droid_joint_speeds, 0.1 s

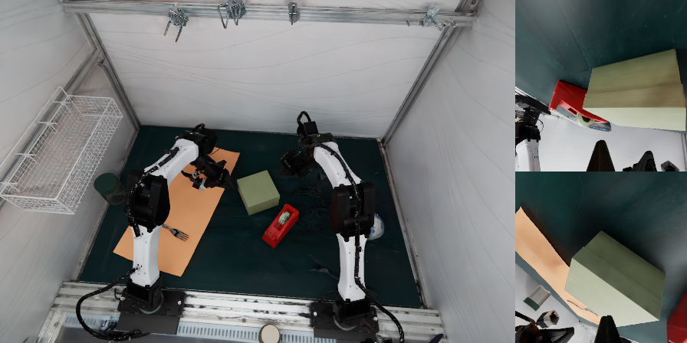R joints 14 128 114 -62 -31 55, 451 -93 130, 6 55 -83, -58 -66 -48, 0. L joints -15 124 105 -73 39 -101, 373 92 129, -18 -60 -78, 98 -10 -15, 0. Camera -130 -40 977, 57 4 -82, 7 -100 0

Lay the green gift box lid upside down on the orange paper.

[-0.01, 0.01, -0.05, 0.09, 0.04, -0.03, 1.00, 0.00, 0.02, -0.06, 0.16, -0.02, 0.00, 1.00]
